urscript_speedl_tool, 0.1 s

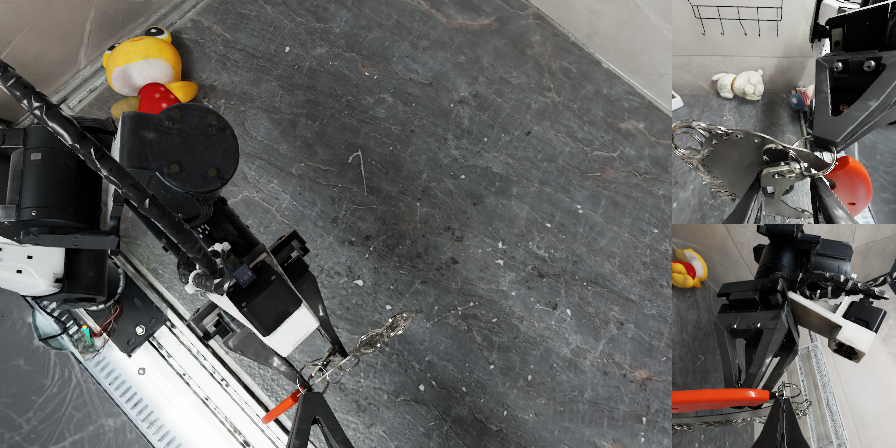R -15 400 -29, -14 5 99, 28 -95 9, 1. L -16 436 9, 65 28 -71, -73 -3 -68, 35. Camera 750, 0 97 26, 100 0 0

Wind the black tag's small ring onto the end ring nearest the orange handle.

speedl(in_tool([0.000, 0.000, 0.000, 0.00, 0.00, 0.00]), a=5) # right
rq_move(255) # right
speedl(in_tool([0.000, 0.000, 0.000, 0.00, 0.00, 0.00]), a=5) # left
rq_move(158) # left
